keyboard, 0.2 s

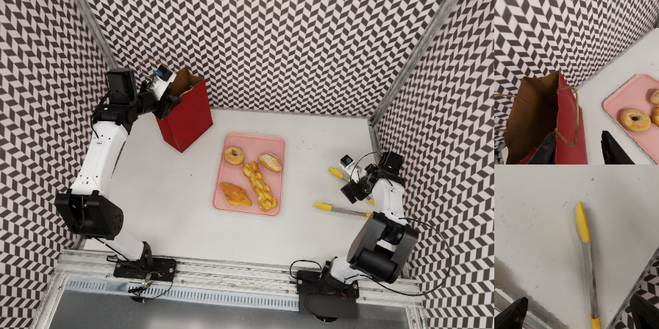R 396 866 434, -4 88 47, 77 -27 57, 94. L -228 621 620, 51 45 73, 73 22 -65, 40. Camera 975, 1 86 51, 100 -1 0

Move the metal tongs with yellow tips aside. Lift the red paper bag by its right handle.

R> d13 f4 s7 k6 q3 l4 L> r1 x1
